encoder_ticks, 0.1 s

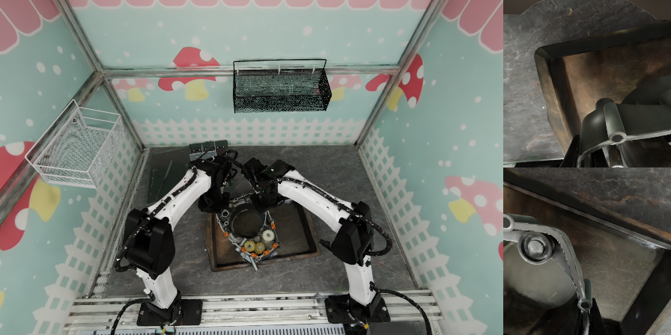R joints 45 119 114 -76 5 16, 316 -9 147, 16 3 -99, 48 -88 5, 6. L joints -24 105 89 -76 3 -18, 300 164 128, -4 -4 -100, -8 -100 4, 7. Camera -86 55 886, 62 -2 -79, -1 -100 1
2560,3407,3342,1184,2110,2229,6,1772,3238,3066,1186,2086,1839,7

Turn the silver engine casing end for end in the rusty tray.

2544,3452,3424,1172,2078,2062,0,1761,3163,2999,1190,2094,1674,0
